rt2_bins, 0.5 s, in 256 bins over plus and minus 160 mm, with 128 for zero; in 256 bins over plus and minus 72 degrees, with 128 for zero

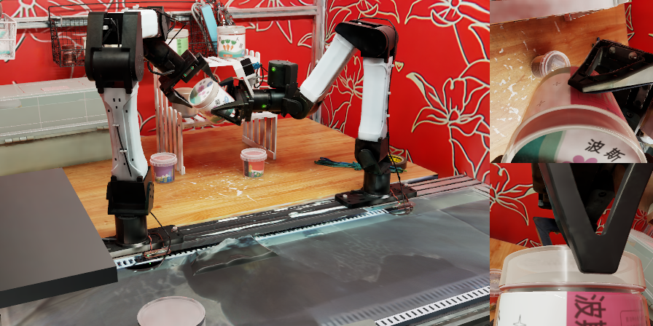R 252 21 220, 15 99 5, 92 -16 35, 81. L 249 55 249, 13 -72 -68, -20 -69 69, 83. Camera -1078 549 550, 86 -40 -33, -42 -91 0

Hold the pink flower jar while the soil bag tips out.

0 128 128 128 128 128 128 60 129 129 127 137 191 195 60
